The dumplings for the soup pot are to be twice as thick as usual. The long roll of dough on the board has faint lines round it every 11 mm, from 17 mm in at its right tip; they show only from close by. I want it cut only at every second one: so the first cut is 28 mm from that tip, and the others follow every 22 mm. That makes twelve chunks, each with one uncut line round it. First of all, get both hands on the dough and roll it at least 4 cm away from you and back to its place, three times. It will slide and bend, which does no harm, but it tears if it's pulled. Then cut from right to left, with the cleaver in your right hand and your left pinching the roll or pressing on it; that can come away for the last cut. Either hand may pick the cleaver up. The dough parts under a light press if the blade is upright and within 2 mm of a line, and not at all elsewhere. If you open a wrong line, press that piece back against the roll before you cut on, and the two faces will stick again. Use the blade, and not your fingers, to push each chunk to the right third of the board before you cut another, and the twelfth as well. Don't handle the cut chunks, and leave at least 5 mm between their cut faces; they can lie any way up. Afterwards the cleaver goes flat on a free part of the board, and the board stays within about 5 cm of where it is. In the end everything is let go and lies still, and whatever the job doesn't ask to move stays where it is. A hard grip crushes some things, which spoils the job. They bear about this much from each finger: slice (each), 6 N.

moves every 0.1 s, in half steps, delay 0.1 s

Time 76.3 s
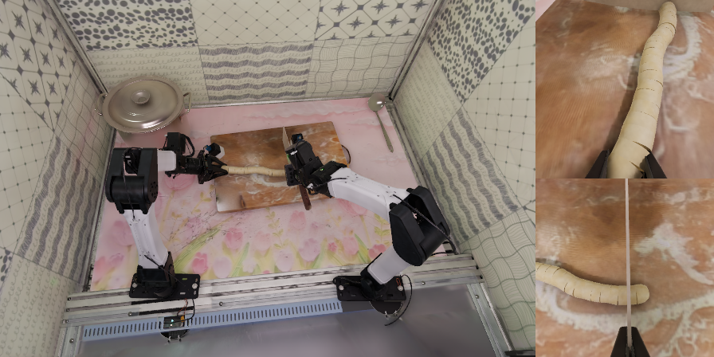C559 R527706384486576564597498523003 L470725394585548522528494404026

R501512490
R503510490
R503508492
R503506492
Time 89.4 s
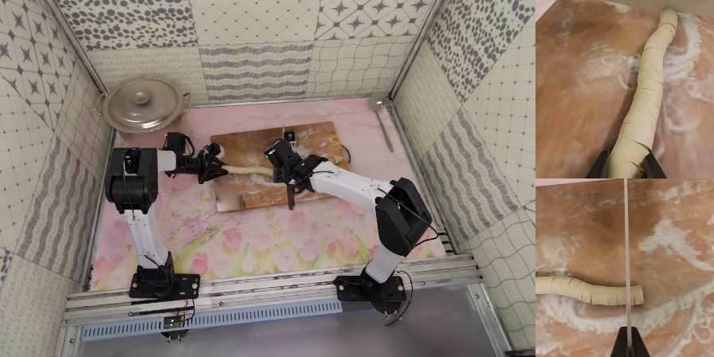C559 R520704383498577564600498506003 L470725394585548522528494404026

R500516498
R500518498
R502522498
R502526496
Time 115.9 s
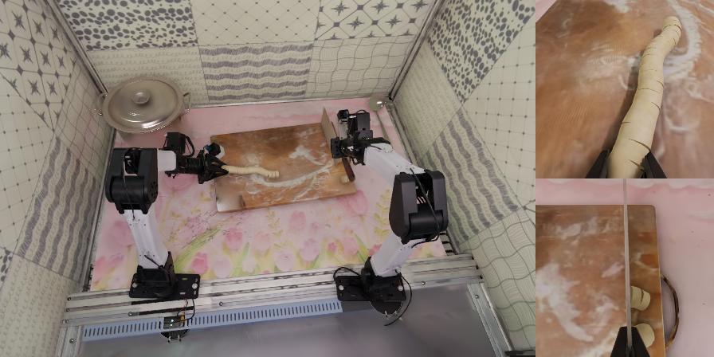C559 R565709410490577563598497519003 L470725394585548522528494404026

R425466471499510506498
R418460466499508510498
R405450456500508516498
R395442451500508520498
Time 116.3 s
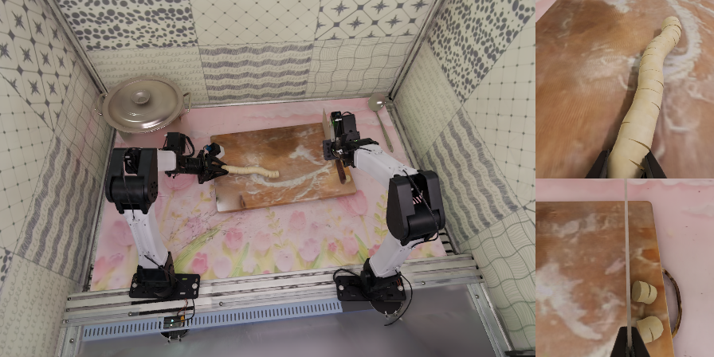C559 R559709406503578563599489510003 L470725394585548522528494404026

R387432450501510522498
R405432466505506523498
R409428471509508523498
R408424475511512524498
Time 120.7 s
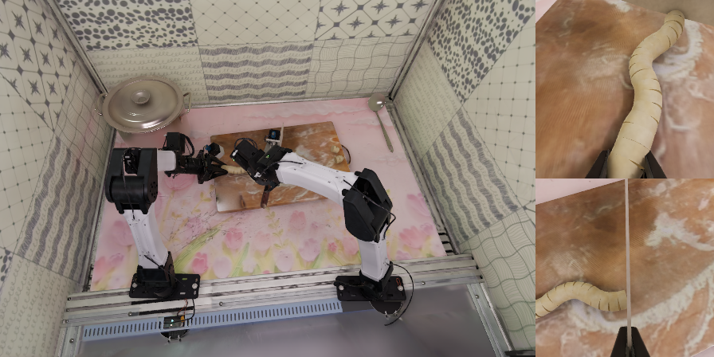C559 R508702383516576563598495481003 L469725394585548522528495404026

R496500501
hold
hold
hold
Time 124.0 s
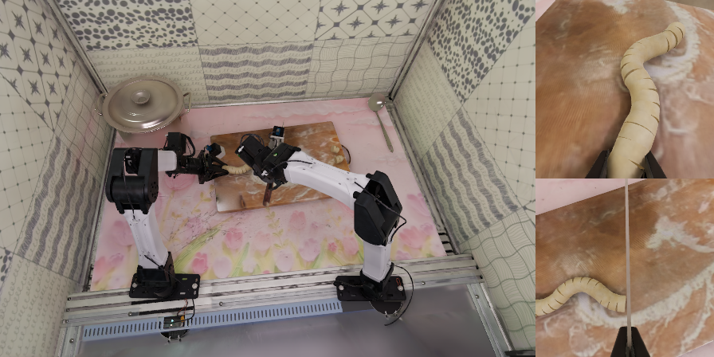C559 R510697382511577562599499483003 L470725394585547521527494404026

R512504497501502494498 L496502501
R508504499 L496502501
R504504500 L496502501
R502504500 L496502501
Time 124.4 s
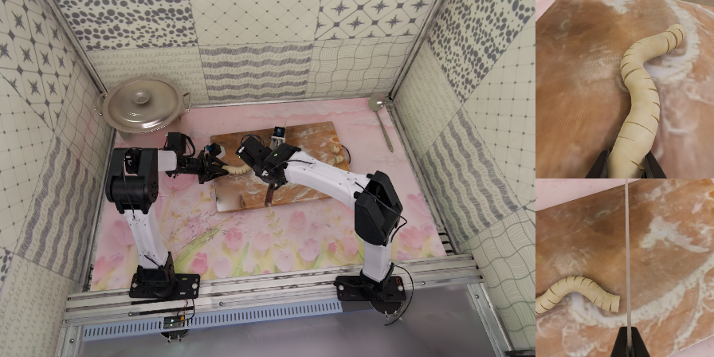C559 R511697382513577563598497482003 L470725394585547521527494404026

L496502501
hold
hold
hold
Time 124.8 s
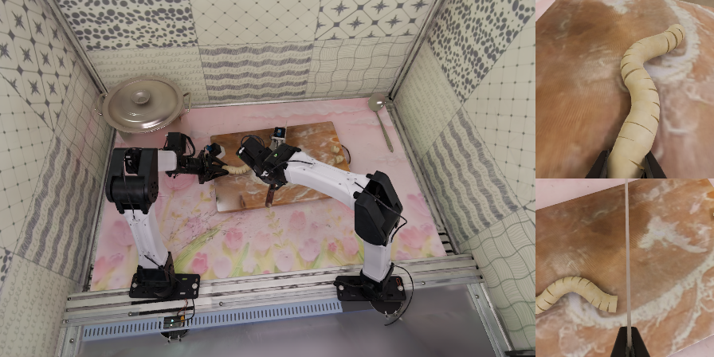C559 R512698382514577563598497482003 L470725394585547521527495404026

hold
R512498503500494500498 L500500500500500500519
R525496507500488500498 L500500500500500500519
R548492516500478500498 L500500500500500500512
R560484523500470504498
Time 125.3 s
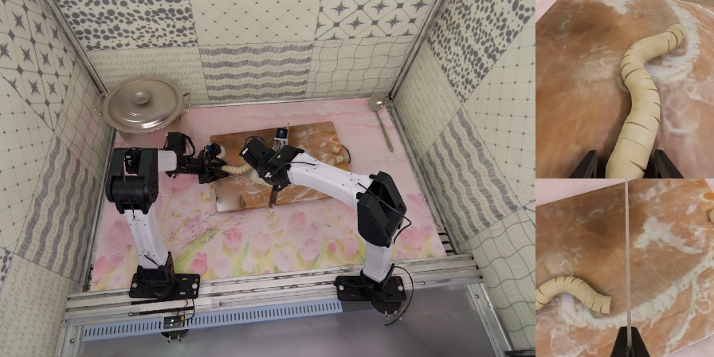C559 R517698382514576563599494484003 L470725394585547521527495404044

R547482524499466506498 L500494500500500500505
R526484521501466508498 L500486500500500500505
R492492515501470508498 L500470500
R471502507499476508498 L502454498
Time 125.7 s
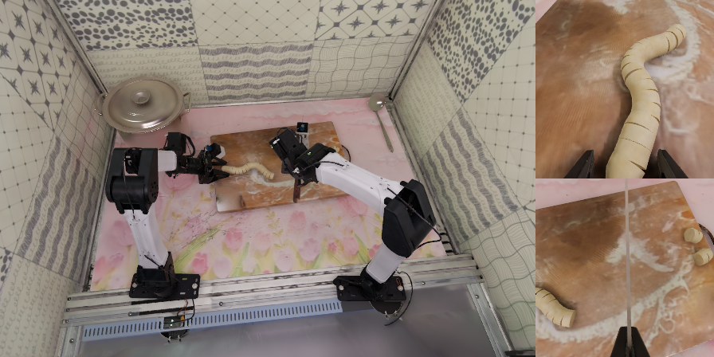C559 R530695385510576564600494493003 L470725394585547521527495404049

R463504504497482508498 L520442498500506502531
R467504504497486510498 L538438503501512504531
R471504503497488510498 L564450502501520506517
R471504503497490510498 L581468494499526510500
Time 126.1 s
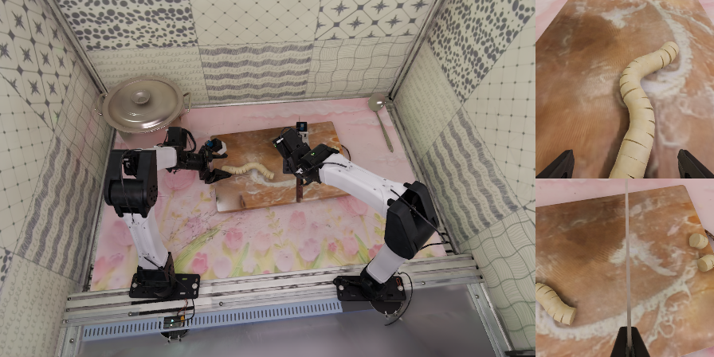C559 R528695385506576564600494498003 L475717394586547518522496403079

R477504503499492508498 L580484490497526512500
R484504502500496504498 L578500491496526514500
R490504503 L575516493494524517500
R496504501 L578528491492526519500
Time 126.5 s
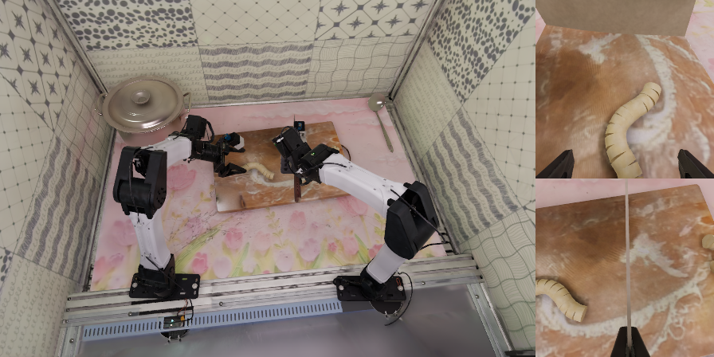C559 R526695386501577564600498500003 L489712393587548505507498400079

R496504500 L556528491492520517500
R498504500 L553524492494520517500
R498504500 L558524491494522517500
L563524496496522518500
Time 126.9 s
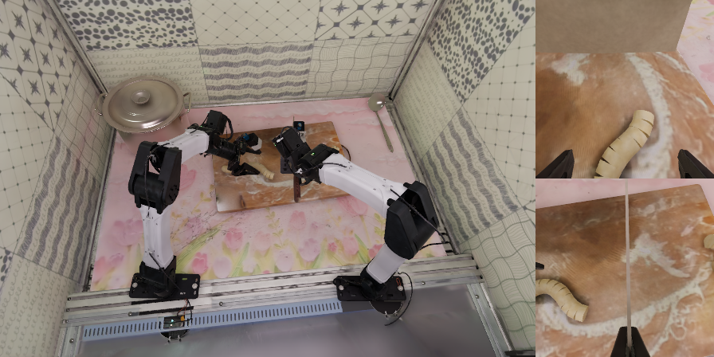C559 R526696386501577564600498501003 L500712393585552495495497400079

L564534488496522518500
L552546484494520517500
L528558489494512515500
L507566495496506514500
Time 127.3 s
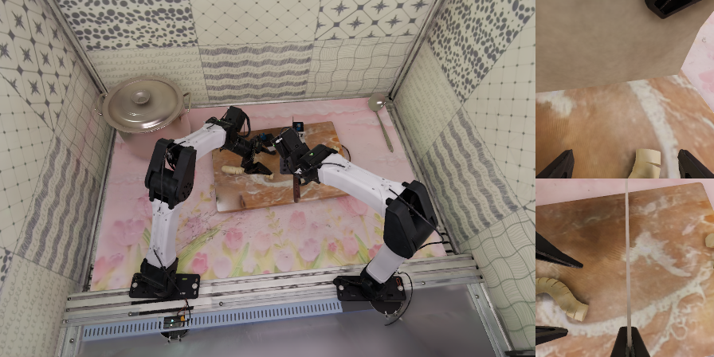C559 R525696386501577564600497501003 L511714392582555485484497401079

L495566495497502512500
L494566499499502510500
L494562503499500508500
L495558505499498508500
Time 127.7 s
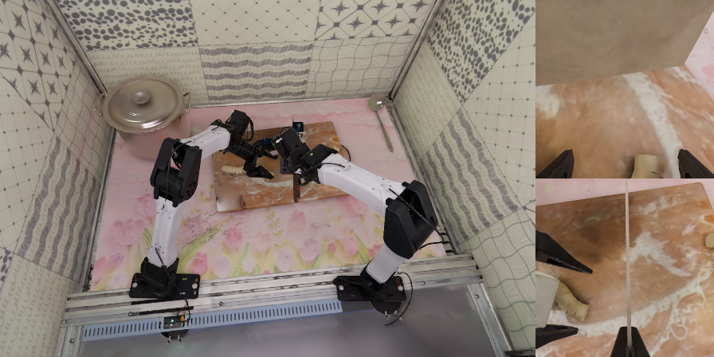C559 R525696386501577564600497501003 L511720391581556484483495402079

L496548516499494508500
L499538524499490506500
L500534534499484508500
L501530542497480508500
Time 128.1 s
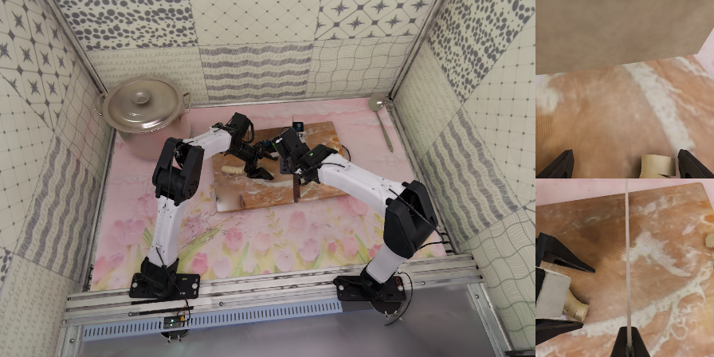C559 R525696386501577564600497501003 L512722393581556486486496401079

L498530546497476508500
L498530552499476508500
L498528552501476508500
L494528550501478508500
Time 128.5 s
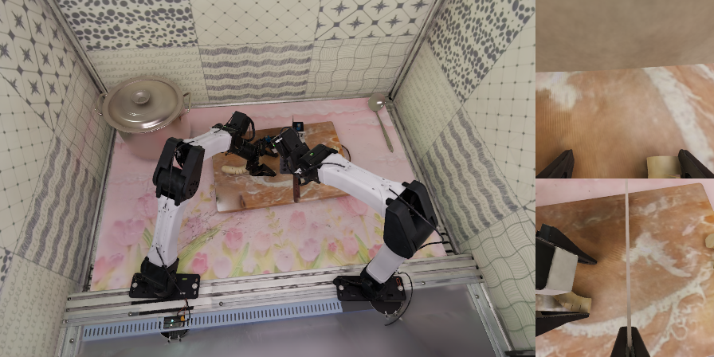C559 R525696386501577564600497501003 L513722397582556491494493400079

L492520545503482508500
L491512537505486509500
L490494531505488509500
L491476527507490507500
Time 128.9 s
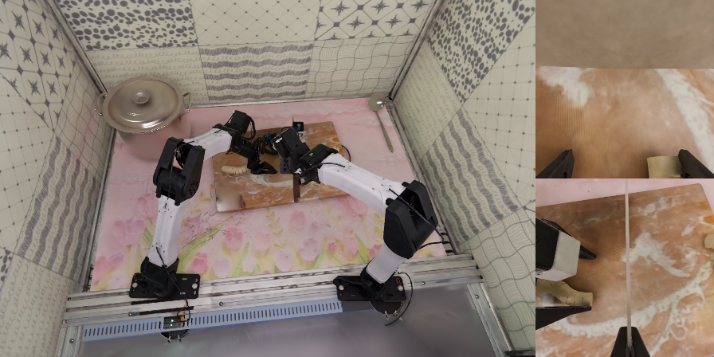C559 R525696386502577564600497501003 L513722399582556494499492400079

L473462521507490505495
L456450515508488503495
L429450505508484499495
L410458497508480497495
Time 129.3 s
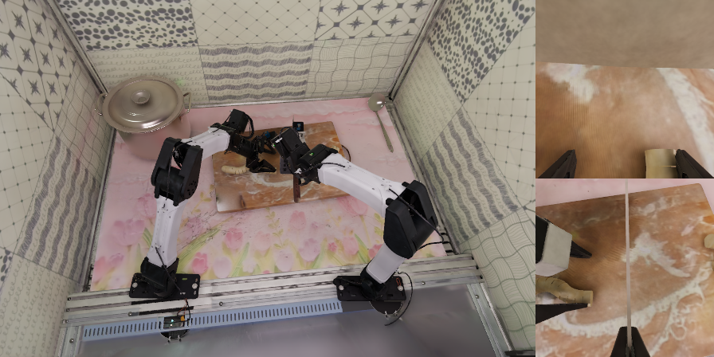C559 R525696386502577564600497501003 L509719399582557497503492400074

L414470494508482497495
L422478495509484493495
L424480493509488491495
L421478488509488489495
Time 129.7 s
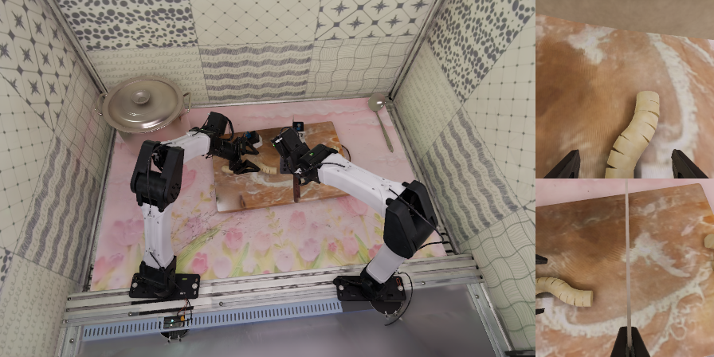C559 R525696386502577564600497501003 L494718396583556506513490401068

L442474497511492491495
L442474495513492490495
L438476494515494490495
L431482486511492489495
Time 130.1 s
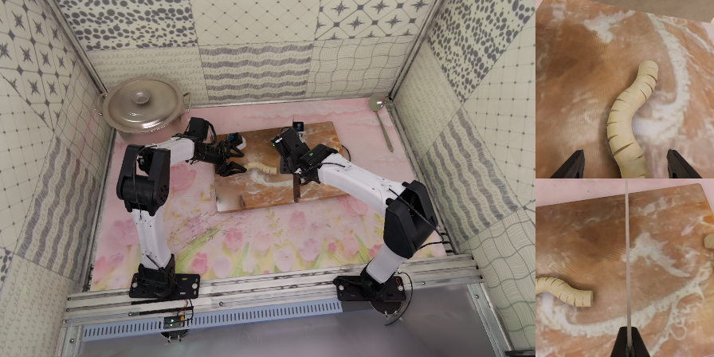C559 R525696386502577564600497501003 L484718394584552512520490402061

L442480495511494493495
L454480496513498494500
L464482496513500496500
L467488492509502495500
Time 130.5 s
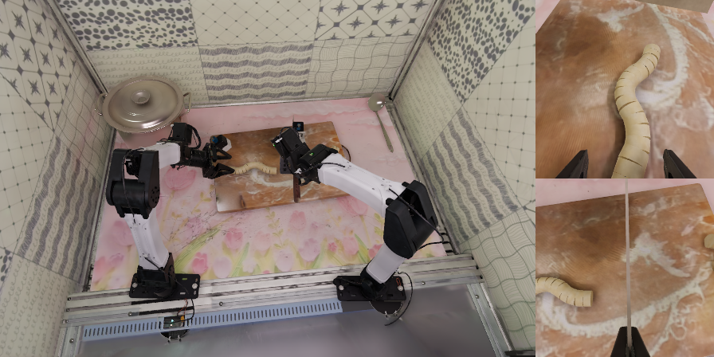C559 R525696386502577564600497501003 L474717393585549517524492403057

L465488492506500497500
L471488492506500497500
L479490489
L483492490
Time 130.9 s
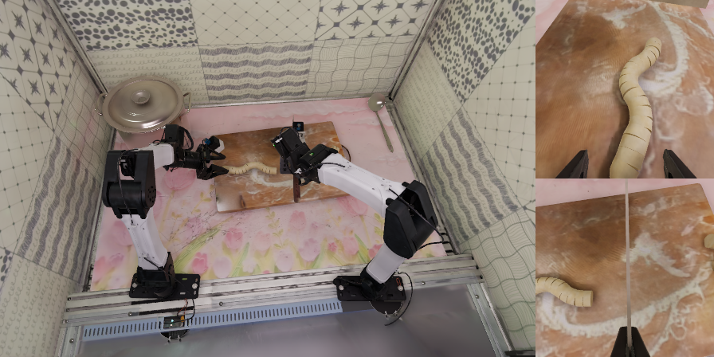C559 R525696386502577564600497501003 L469718393586548519526493404057

L483490492
L481492494
L481494494
L487492494
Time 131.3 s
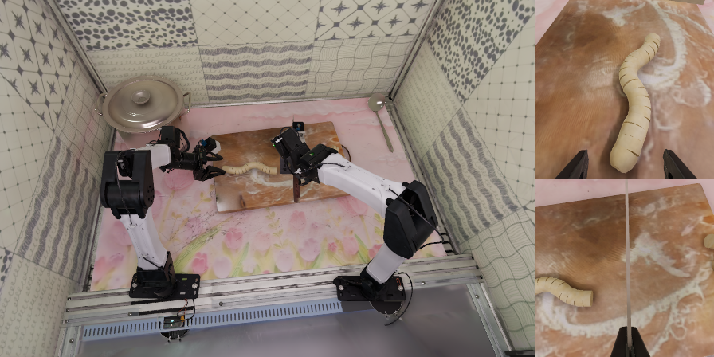C559 R525696386502577564600497501003 L466718393586548520526494403057

L492492497
L498492498
L498492500
L498492500
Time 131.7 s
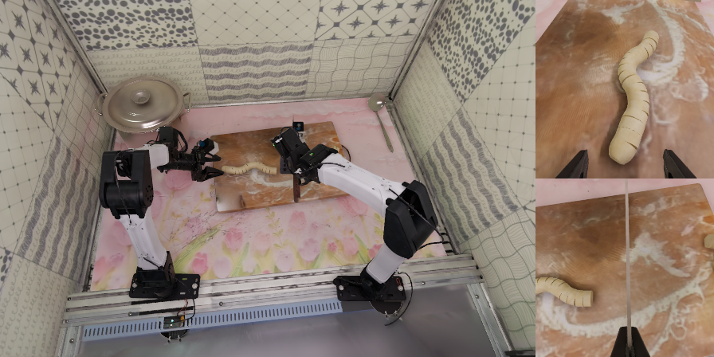C559 R525696386502577564600497501003 L466718392586548519525494403057

L498492500
L498492502
L498492504
L500494502
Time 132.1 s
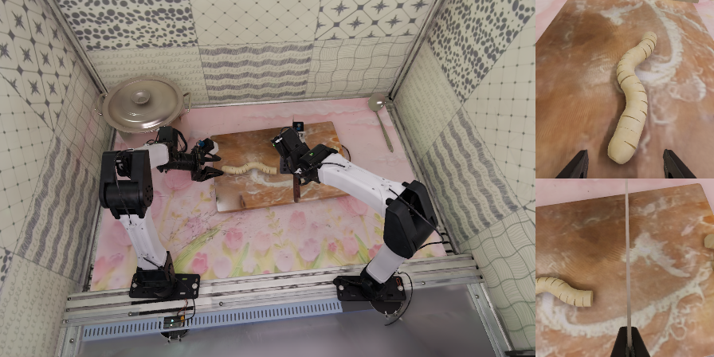C559 R525696386502577564600497501003 L466717392586547519524494403057

hold
hold
hold
R488500499500502502498 L504506500500498500495
R478498497500506502498 L508510501500498500495
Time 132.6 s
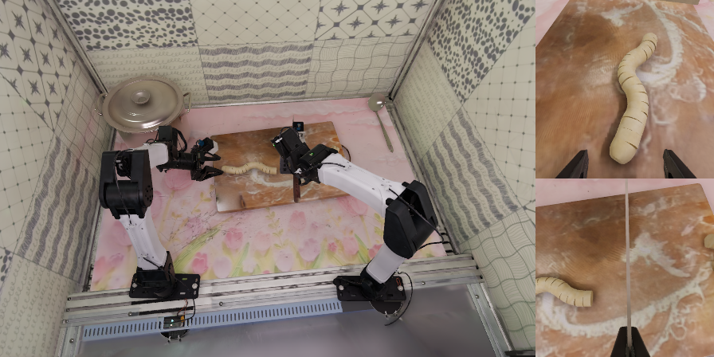C559 R525696386502577564600497501003 L466717392586547519524494403055

R454498494500512500498 L514522502500498500495
R440502493498516500498 L518532502498496500495
R437506490496520498498 L522538501498496500495
R447510487496522498498 L524542501496498501495
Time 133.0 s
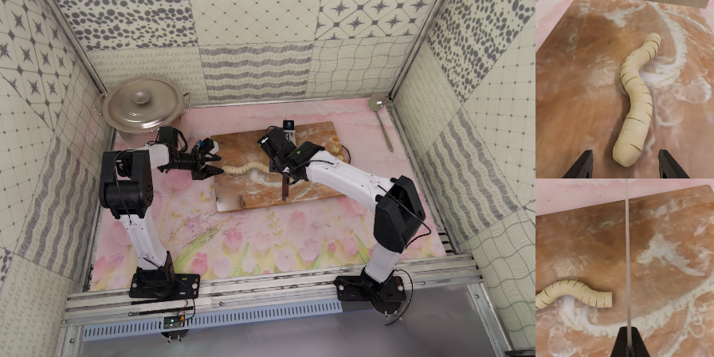C559 R514694386502576564600499497003 L467718393586546521525496403048

R471510488497522496498 L520540502496498501495
R487516488497520494498 L516542504496498501495
R495518491497516492498 L514546502494496503495
R499520494499514492498 L514546498492496503495
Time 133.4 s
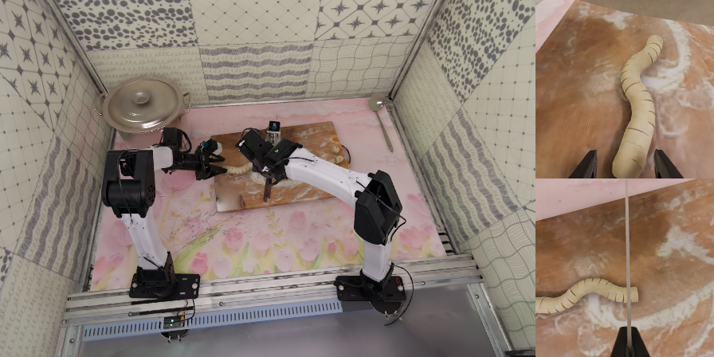C559 R506695385507577564599500489003 L469719394587545521525498403042

R500524496499510492498 L512544497492498503500
R504526497499506492498 L510540497494498503500
R506524499499504494498 L506540499493498505500
R506518499499502494498 L506536497493498505500
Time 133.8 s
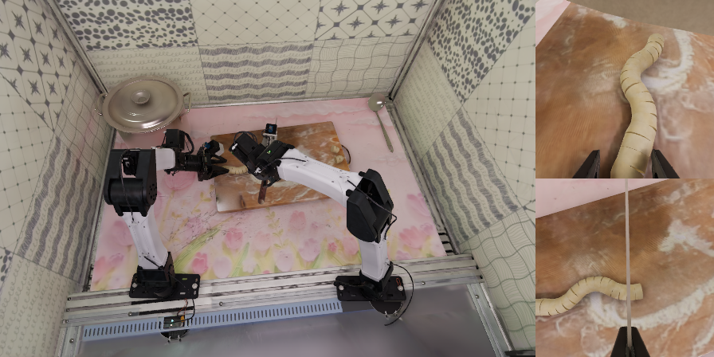C559 R505697384509577563599500486003 L470721394587545521525497403039

R506520499499502494498 L507536495491498505500
R502524500499502494498 L504536497491496505500
R502526500499502494498 L504536497491496505500
R502524500501502494498 L502536496493496505500
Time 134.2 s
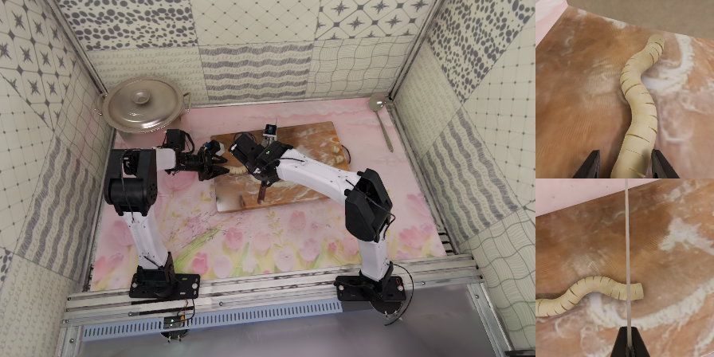C559 R504699384510577563599499485003 L471721394587545521525497403039

R504518499 L503532494493498505500
R506514499 L500522496496498503500
R508516499499502494498 L498508502
R510516497499502492498
